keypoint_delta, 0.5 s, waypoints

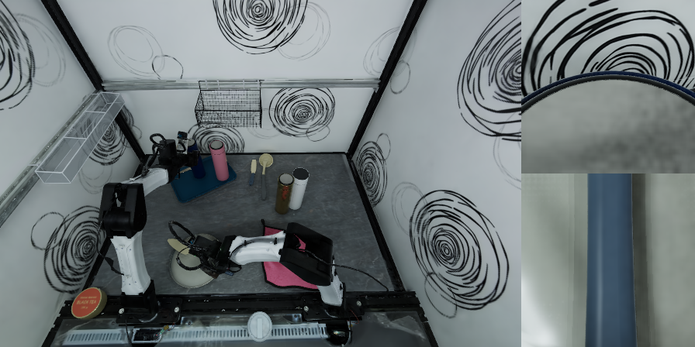R -176 836 275, -36 91 20, 46 -1 89, 21. L -316 715 735, 21 42 88, 97 0 -23, 64. Camera 881, 0 76 65, 100 0 0

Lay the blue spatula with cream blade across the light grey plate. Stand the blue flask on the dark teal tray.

R499514495503497520484497482 L499499501461501509540501490
